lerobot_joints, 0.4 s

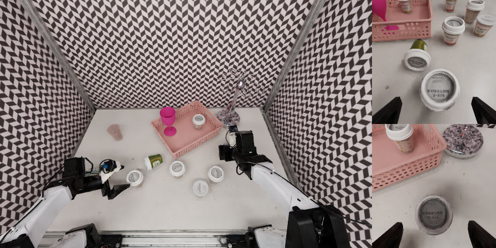R joints 8 77 44 -12 -1 -1, 365 -250 119, 69 11 -71, 16 -99 0, 83. L joints 14 64 29 -33 56 64, 232 218 108, 42 -75 -52, -88 -48 -1, 87. Camera -44 -55 793, 64 1 -77, 0 -100 -1
{"right_j1.pos": 8.2, "right_j2.pos": 76.7, "right_j3.pos": 44.0, "right_j4.pos": -12.3, "right_j5.pos": -0.7, "right_j6.pos": -0.6, "right_grip.pos": 89, "left_j1.pos": 13.7, "left_j2.pos": 63.6, "left_j3.pos": 29.1, "left_j4.pos": -32.6, "left_j5.pos": 55.7, "left_j6.pos": 63.9, "left_grip.pos": 93}

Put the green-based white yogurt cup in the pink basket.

{"right_j1.pos": 8.2, "right_j2.pos": 76.7, "right_j3.pos": 44.0, "right_j4.pos": -12.3, "right_j5.pos": -0.7, "right_j6.pos": -0.6, "right_grip.pos": 89, "left_j1.pos": 13.8, "left_j2.pos": 63.7, "left_j3.pos": 28.8, "left_j4.pos": -32.8, "left_j5.pos": 56.9, "left_j6.pos": 63.7, "left_grip.pos": 94}
